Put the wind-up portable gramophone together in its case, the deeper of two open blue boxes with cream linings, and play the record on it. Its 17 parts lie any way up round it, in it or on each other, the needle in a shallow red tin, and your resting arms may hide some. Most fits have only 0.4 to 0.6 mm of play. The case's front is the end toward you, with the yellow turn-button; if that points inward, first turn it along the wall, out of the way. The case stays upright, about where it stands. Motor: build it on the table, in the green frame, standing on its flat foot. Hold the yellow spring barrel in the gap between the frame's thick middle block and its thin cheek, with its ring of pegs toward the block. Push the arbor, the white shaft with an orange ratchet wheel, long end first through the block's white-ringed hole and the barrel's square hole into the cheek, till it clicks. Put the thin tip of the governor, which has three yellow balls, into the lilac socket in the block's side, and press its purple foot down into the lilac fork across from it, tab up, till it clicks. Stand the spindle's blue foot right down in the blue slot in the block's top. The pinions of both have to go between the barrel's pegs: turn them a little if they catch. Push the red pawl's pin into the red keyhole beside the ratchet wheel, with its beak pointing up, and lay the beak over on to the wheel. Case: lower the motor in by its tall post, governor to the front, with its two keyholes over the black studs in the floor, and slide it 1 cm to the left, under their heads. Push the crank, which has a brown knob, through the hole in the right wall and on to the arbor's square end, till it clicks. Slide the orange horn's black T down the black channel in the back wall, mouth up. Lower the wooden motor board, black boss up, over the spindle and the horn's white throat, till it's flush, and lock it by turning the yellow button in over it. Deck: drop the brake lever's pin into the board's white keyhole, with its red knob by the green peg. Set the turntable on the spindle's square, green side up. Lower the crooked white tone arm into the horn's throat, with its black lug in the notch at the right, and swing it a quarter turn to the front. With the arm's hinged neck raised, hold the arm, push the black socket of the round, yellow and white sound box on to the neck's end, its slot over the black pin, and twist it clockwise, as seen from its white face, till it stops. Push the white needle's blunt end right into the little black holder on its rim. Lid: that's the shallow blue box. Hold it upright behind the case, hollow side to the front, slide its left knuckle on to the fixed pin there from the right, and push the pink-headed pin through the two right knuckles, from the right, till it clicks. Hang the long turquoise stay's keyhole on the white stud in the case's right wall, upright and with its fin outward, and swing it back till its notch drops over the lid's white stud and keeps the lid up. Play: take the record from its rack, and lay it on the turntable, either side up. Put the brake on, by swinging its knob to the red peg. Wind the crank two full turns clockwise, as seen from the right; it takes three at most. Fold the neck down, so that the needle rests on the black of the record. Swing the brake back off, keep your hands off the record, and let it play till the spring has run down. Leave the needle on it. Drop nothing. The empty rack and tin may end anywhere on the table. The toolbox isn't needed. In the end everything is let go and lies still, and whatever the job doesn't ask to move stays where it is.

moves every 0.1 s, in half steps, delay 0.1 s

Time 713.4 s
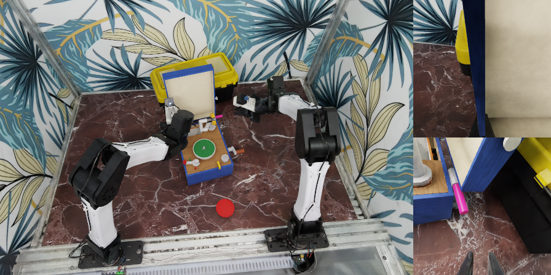C556 R526695418420555526511471595024 L464687406477542588596497526004

R611566584450592478514
R616568580452596478500
R622566574455598480500
R624560573459600481500
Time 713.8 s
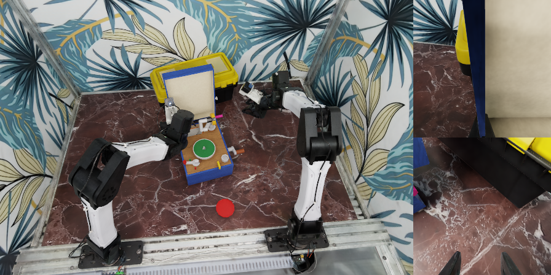C556 R537698426437568537545493589044 L464687406477542588596497526004

R629554571465602483500
R633548567469602483500
R637544562473604484500
R642540558477606484500
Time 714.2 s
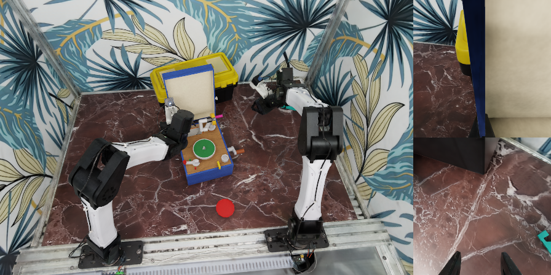C556 R550701432457579544577507563044 L464687406477542588596497526004

R644536552481606484500
R646532548485608485500
R647528542491608485500
R649522539495608484500
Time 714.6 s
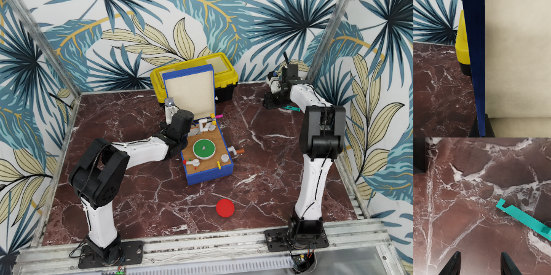C556 R564702436480585548597510523044 L464687406477542588596497526004

R632520533499592484500
R616518532501578482500
R588520527503554484500
R570520528503538484500
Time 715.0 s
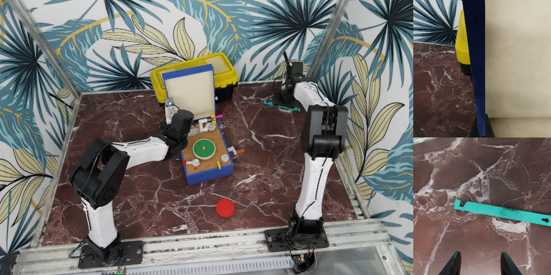C556 R577702437499588548599509486044 L464687406477542588596497526004

R558522527505526484500
R556520529505520482500
R554520531505516482500
R552520530505516482500
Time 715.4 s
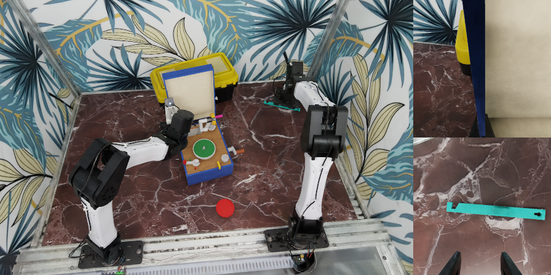C556 R578702437502588547597509479044 L464687406477542588596497526004

R546518526505514484500
R537508519507510487500
R523494516507506491500
R511488513507504493500
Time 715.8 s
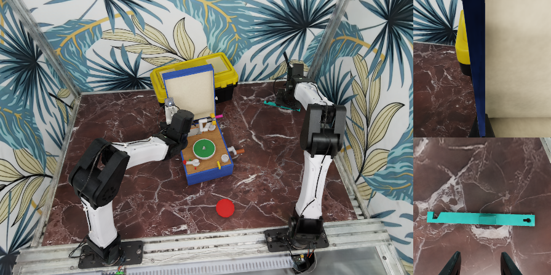C556 R584706439510588547596504474044 L464687406477542588596497526004

R503492506
hold
hold
R494502498
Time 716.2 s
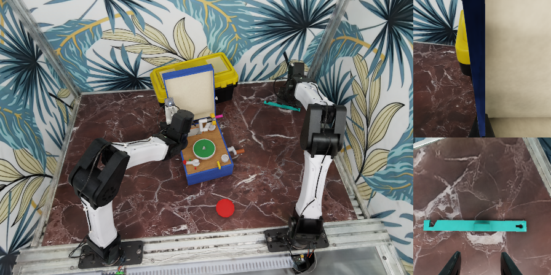C556 R585705441513586549596501472044 L464687406477542588596497526004

R494502498
R496502498
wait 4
R501520508
R505534516
R504544524
R502536520
R502526520
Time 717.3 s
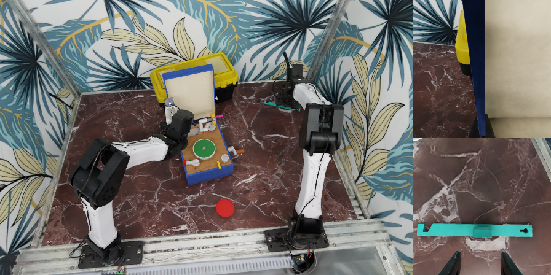C556 R586710442513587548596501472044 L464687406477542588596497526004

R504514520
R504510524506498500500
R504514520
R506516519
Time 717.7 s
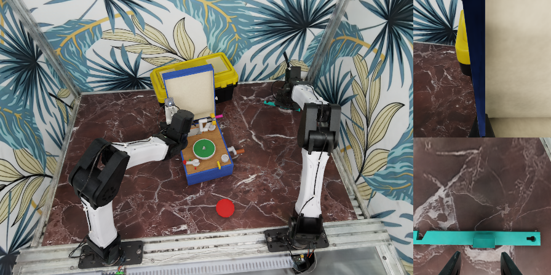C556 R586713444513587548596501472044 L464687406477542588596497526004

R507516517
R507516517
R507512515
R507508513
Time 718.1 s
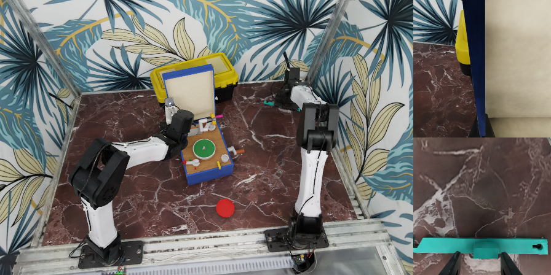C556 R586716446513587548596501472044 L464687406477542588596497526004

R507504509
R507500509
R507500507
R505500506
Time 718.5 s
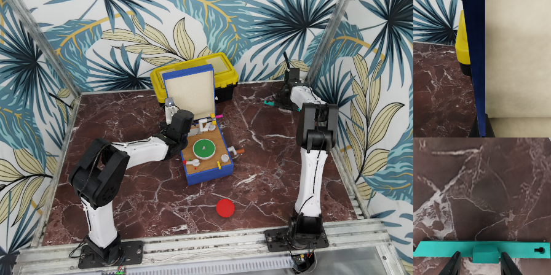C556 R586716446513587548596502472044 L464687406477542588596497526004

R504502504
R502502504
hold
hold
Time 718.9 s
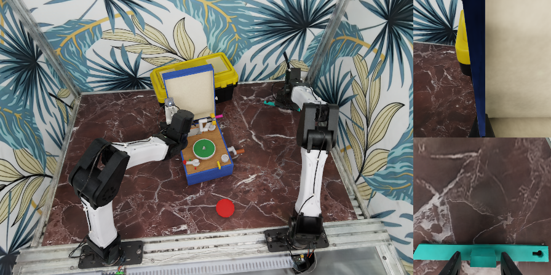C556 R587716447512586549596502472044 L464687406477542588596497526004

hold
hold
R500498500500502500480
R500500500500502500480
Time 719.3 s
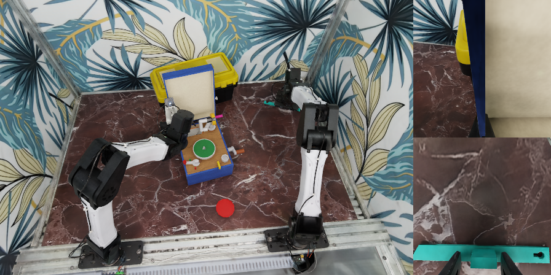C556 R587716447512586549596502473039 L464687406477542588596497526004

R500500500500502500489
hold
hold
hold
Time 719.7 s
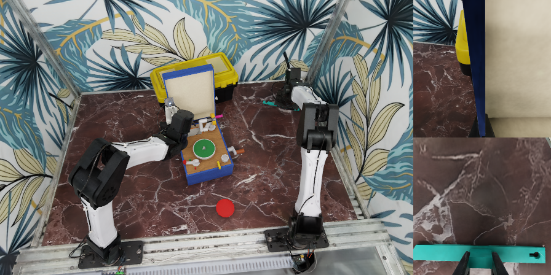C556 R587716447512586549596502473024 L464687406477542588596497526004

R500502498500500500476
R500500498500500500476
R500500498500500500478
R500502498500500500478
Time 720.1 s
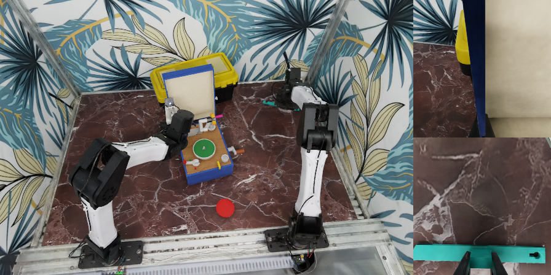C556 R587716447512586549596502473023 L464687406477542588596497526004

R500502498500500500478
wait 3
R500502496
hold
hold
R500502496
R498502496
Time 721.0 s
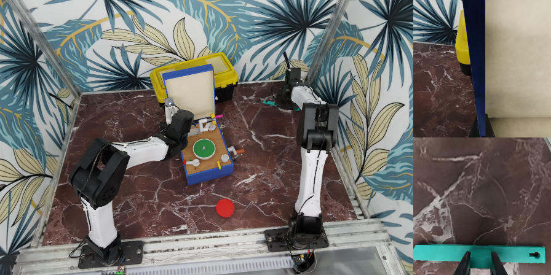C556 R587716448513586550596502473023 L464687406477542588596497526004

R498502496
R498502496
R498502496
R498502496
R498502496
R498502496
R498484496
R498466496
R465446507510502521490
R434428519525506540490
R400416526537506561490
R375410532548506576490
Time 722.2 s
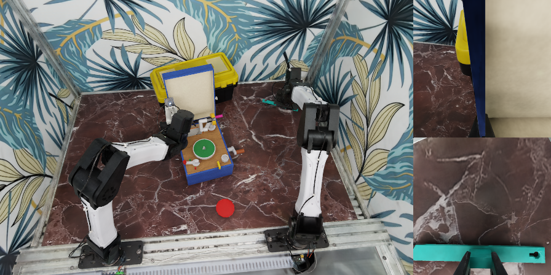C556 R584715447507585552595510470023 L464687406477542588596497526004

R353402532551500587490
R339394527552494593490
R335386508546484596490
R336378492542478600490
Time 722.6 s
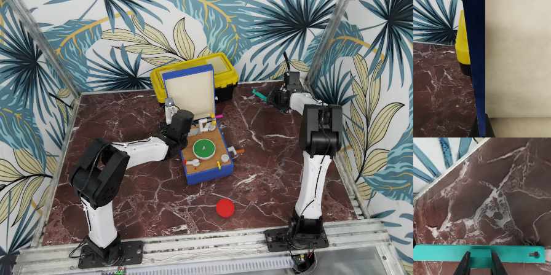C556 R568708447481572566582549471023 L464687406477542588596497526004

R340368467536470599490
R344356447534464597490
R352348417530456593490
R360342398529450589490
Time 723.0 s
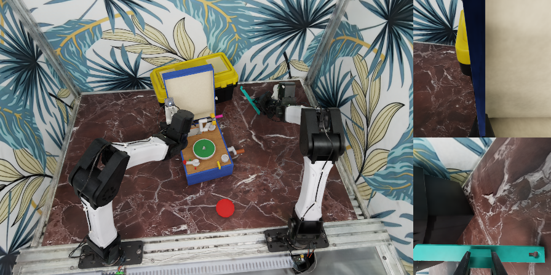C556 R548702437447550568553583480023 L464687406477542588596497526004

R376356377527442583490
R385374362526438576490
R404404346521434564490
R418426333520434554490
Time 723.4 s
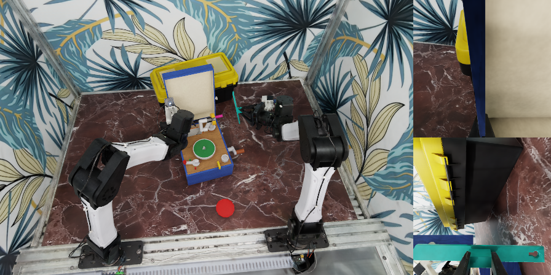C556 R531694417419523554519597487023 L464687406477542588596497526004

R441428363523444540490
R459434392524454528490
R475442442525470516490
R482458470521480510490
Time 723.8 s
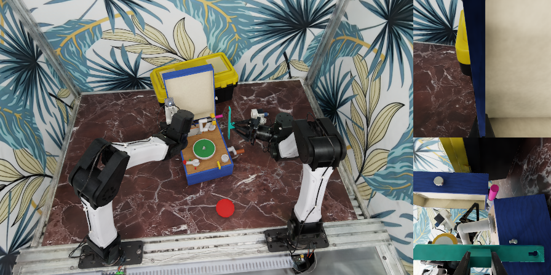C556 R522690397406504533501599490023 L464687406477542588596497526004

R487470487518488505490
R489478493514492503490
R488484497512494503490
R490488499510496501490
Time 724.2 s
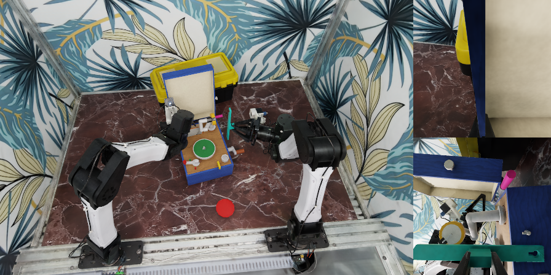C556 R522687394404500528498600494023 L464687406477542588596497526004

R492490501510496501490
R496490504508498501490
R498492506506500500490
R500494506
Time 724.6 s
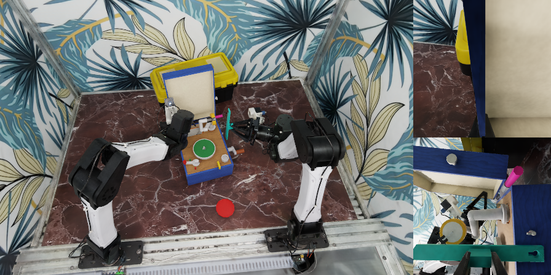C556 R520686394404499527498600497023 L464687406477542588596497526004

R500498504
hold
hold
hold
